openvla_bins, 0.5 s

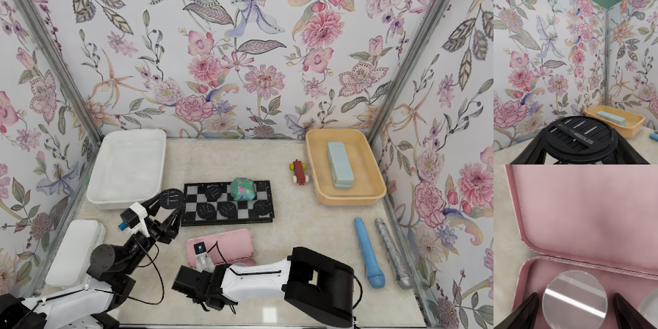R -111 341 861, -19 20 96, 93 -29 25, 75. L -189 94 728, 57 -80 19, 79 48 -39, 60. Camera 898, 1 -64 -77

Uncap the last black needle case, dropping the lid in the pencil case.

132 99 97 128 129 127 204 128 128 128 128 128 128 146
